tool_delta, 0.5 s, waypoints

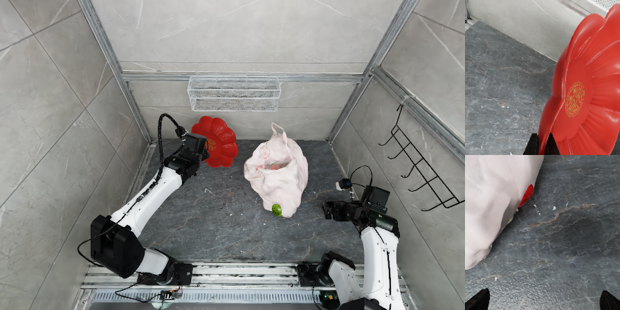R 416 705 330, -2 80 60, 100 0 3, 92. L -150 590 528, -10 56 82, 88 -33 34, 4. Camera 872, 0 76 65, 100 -1 0

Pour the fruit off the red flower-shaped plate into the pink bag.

R500500500499500500501 L473469552486479474496
